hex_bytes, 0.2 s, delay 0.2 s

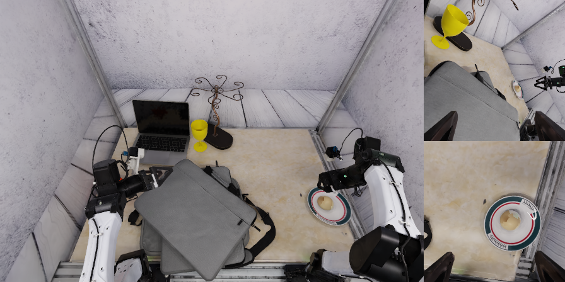R 451 676 393, -2 95 30, 98 -4 18, 90. L -164 610 397, 73 27 62, 57 -74 -35, 84. Camera 876, 1 75 66, 100 -1 0

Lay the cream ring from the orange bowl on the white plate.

7FB7FE7FB800800800027800800800800800800102
